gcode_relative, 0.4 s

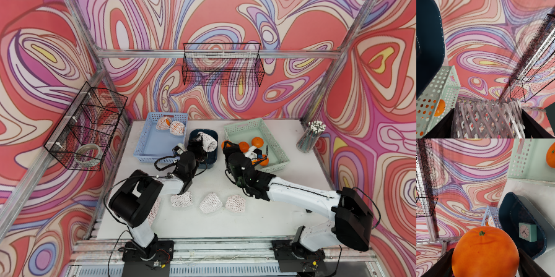R 339 -26 238, 94 20 -28, -24 -19 -95, 66. L 423 87 194, 95 -30 -2, 8 18 98, 71. Camera -130 63 885, 63 0 -77, -1 -100 0

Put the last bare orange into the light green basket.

T1 G91 G1 X66.0 Y-37.7 Z-22.1 A-23.0 B6.2 C6.5 S60.2
T2 G91 G1 X-51.0 Y80.3 Z-20.2 A10.2 B11.7 C11.6 S61.2
